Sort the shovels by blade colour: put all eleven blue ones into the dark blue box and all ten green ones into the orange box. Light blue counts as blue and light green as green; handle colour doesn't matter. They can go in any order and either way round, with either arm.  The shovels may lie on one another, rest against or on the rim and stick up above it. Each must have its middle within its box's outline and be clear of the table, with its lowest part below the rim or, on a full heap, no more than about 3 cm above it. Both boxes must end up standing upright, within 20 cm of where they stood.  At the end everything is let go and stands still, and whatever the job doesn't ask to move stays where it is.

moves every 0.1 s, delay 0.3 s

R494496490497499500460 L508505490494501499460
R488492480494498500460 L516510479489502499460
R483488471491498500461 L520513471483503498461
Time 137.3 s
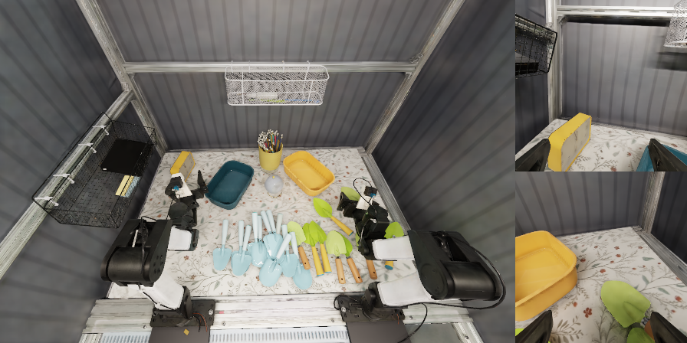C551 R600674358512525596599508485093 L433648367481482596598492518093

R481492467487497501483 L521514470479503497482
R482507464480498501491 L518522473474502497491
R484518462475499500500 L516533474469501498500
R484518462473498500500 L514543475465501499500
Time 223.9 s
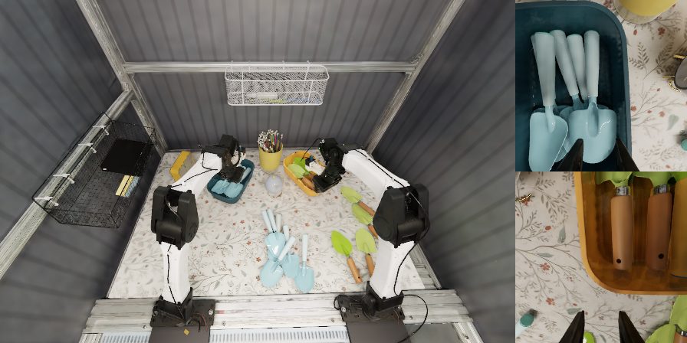C551 R566677364491599509585503553034 L479676379518593531590497456031

R510485472507508501500 L520493472505500500500
R510486471506508500500 L519495471505500500500
R510487470506509500500 L519495471505500499500
R510488470506509500500 L519495470505500499500
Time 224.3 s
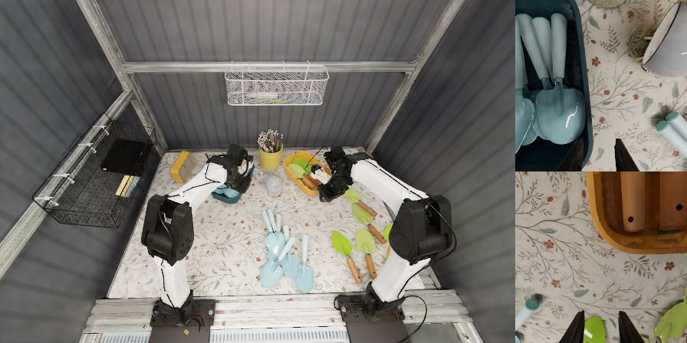C551 R569676352491599510588503548034 L486674366519593532588498453031

R510490468505509500500 L519494470504500499500
R510490468505509500500 L520494471504499500500
R510491468505508501500 L519495470504499500500
R510492467504508501500 L518496469504499500500
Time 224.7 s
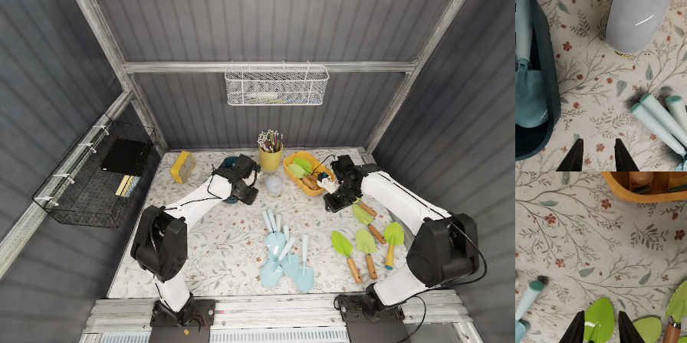C551 R572675341492599511590502543034 L493674354521592532586498449031

R510493467504508500500 L517497468504499500500
R510495466503509500500 L517496469504499500500
R510496465503509500500 L517496469503498500500
R510497463502508500500 L516497468503498500500
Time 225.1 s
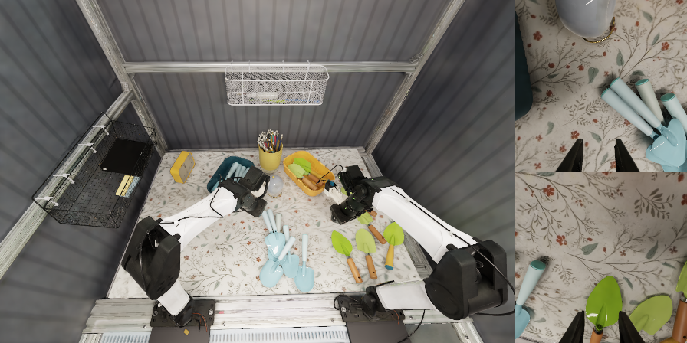C551 R575674330493599513593502537034 L501673341522592532584498446031

R510497462502508500500 L515497468503498500500
R511498462501507499500 L514498467503498500500
R511499461501507499500 L514498467503497500500
R511500461501507499500 L514498467503497500500
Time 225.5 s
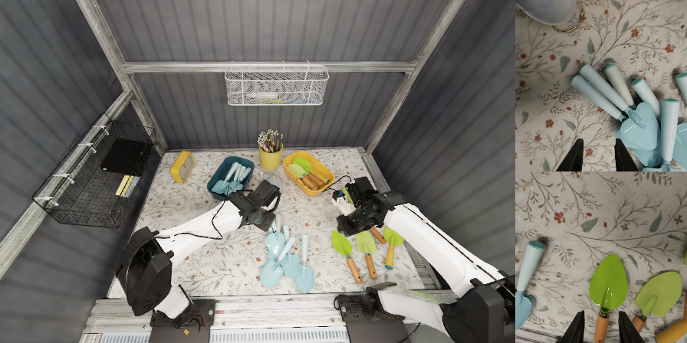C551 R578673319493599515595502531034 L508672329524592532582499442031

R511501460501507499500 L513499467502497501500
R511502460500506499500 L512499468502497501500
R508502472500505499500 L505500480502496502500
R508505475499504499500 L504502483502495501500
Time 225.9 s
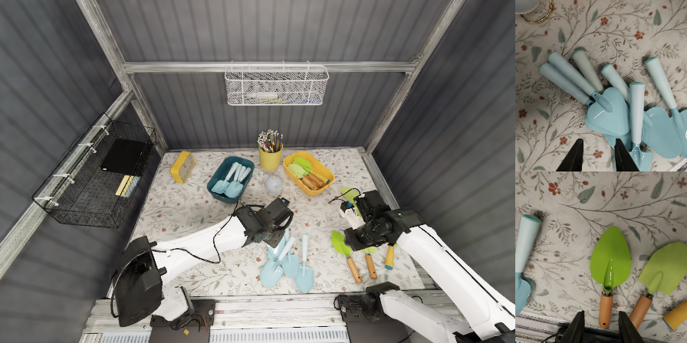C551 R581673307494598517597501526034 L515672316526591532580498440031

R507507478499503499500 L503503486503495501500
R507508478500503499500 L504504486503496501500
R506506483501503499500 L503504489503497502500
R504507490502503500500 L502508497502496502500
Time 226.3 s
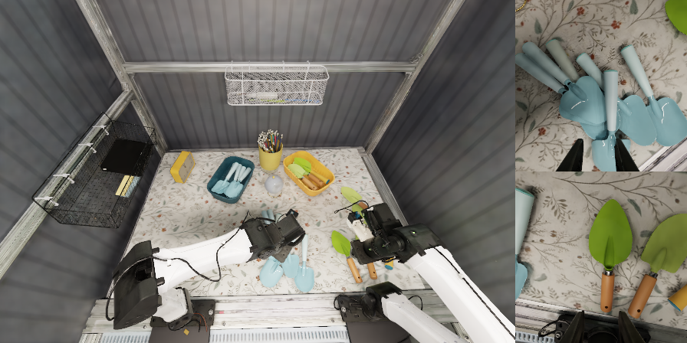C551 R583674298495598517597501523034 L520672306527591531579498439031

R504510495 L500512502502496502500
R503512497 L500515504502496502500
R502510499 L501517504503497502500
R501507503504501500500 L502517504503498502500
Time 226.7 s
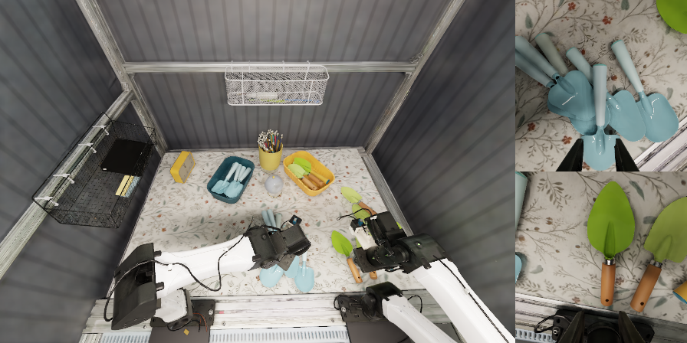C551 R584676293495599516598501522034 L522672302527591532579498439031

R501507504504501500500 L503515505503498502500
R501507504504501500500 L503515505503498502500
R501506504504501500500 L503514505503498502500
R501503504504500500500 L501511504502498502500
